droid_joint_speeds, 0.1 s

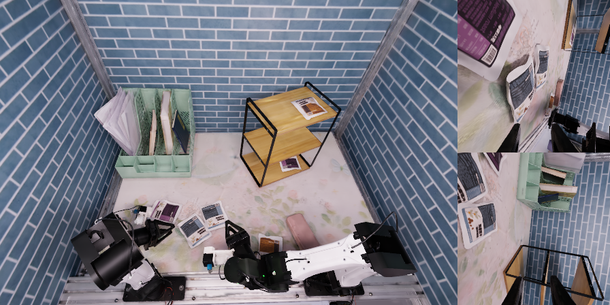R joints 92 89 48 4 64 -57, 143 55 181, 89 37 -27, 24 12 96, 29. L joints 42 84 29 -60 60 29, 181 270 75, 41 -79 -46, 21 -41 89, 30. Camera -141 80 898, 64 -4 -77, -3 -100 2

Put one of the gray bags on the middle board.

[0.00, 0.00, 0.00, 0.00, 0.00, 0.00, 0.67, -0.01, 0.26, -0.35, 0.69, 0.01, -0.18, 0.66]
